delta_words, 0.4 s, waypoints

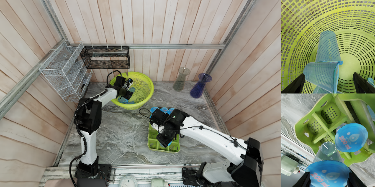R 139 658 203, 1 100 0, 72 0 69, 56. L -113 712 595, 22 78 58, 82 16 -54, 82. Camera 799, 0 77 64, 100 0 0

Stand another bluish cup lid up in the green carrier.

R right 2 down 25 near 2 tipaway 0 close 41 L right 8 down 21 away 23 tipaway 5 cw 3 tipright 1 open 1
